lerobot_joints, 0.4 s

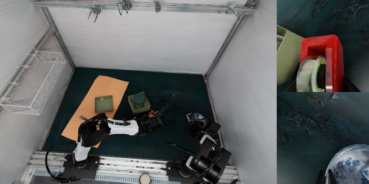R joints -34 76 19 3 -38 -56, 275 -355 53, 72 26 -64, 49 -85 20, 8. L joints -66 116 73 -16 -32 -10, 276 -85 59, 66 -16 -74, -58 -73 -37, 64. Camera -130 -40 977, 57 4 -82, 7 -100 0
{"right_j1.pos": -33.5, "right_j2.pos": 75.6, "right_j3.pos": 18.7, "right_j4.pos": 2.8, "right_j5.pos": -38.0, "right_j6.pos": -56.4, "right_grip.pos": 8, "left_j1.pos": -65.5, "left_j2.pos": 116.4, "left_j3.pos": 72.7, "left_j4.pos": -15.6, "left_j5.pos": -32.3, "left_j6.pos": -9.9, "left_grip.pos": 67}

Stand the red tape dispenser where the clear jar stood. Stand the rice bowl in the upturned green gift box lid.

{"right_j1.pos": -33.5, "right_j2.pos": 75.5, "right_j3.pos": 18.7, "right_j4.pos": 2.8, "right_j5.pos": -38.0, "right_j6.pos": -56.4, "right_grip.pos": 1, "left_j1.pos": -67.3, "left_j2.pos": 103.3, "left_j3.pos": 71.9, "left_j4.pos": -26.4, "left_j5.pos": -36.5, "left_j6.pos": -12.9, "left_grip.pos": 25}
